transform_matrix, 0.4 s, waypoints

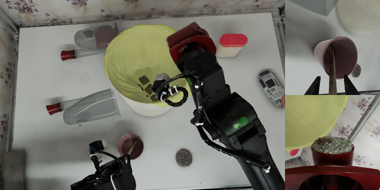R 428 -102 405, 85 10 -52, 40 51 76, 19. L 168 92 132, 54 -24 -81, 34 -82 47, 37. Camera 152 -1 1013, 26 3 -97, 0 -100 -3
right matrix: -0.343 0.401 0.849 0.428 0.852 0.513 0.102 -0.102 -0.395 0.759 -0.518 0.405; gripper: 0.019
left matrix: 0.773 0.336 0.538 0.168 0.523 -0.818 -0.240 0.092 0.360 0.467 -0.808 0.132; gripper: 0.037

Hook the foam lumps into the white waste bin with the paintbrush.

right matrix: -0.339 0.402 0.850 0.428 0.852 0.515 0.096 -0.102 -0.400 0.757 -0.517 0.405; gripper: 0.000
left matrix: 0.787 0.330 0.522 0.166 0.516 -0.816 -0.261 0.089 0.340 0.475 -0.812 0.129; gripper: 0.036
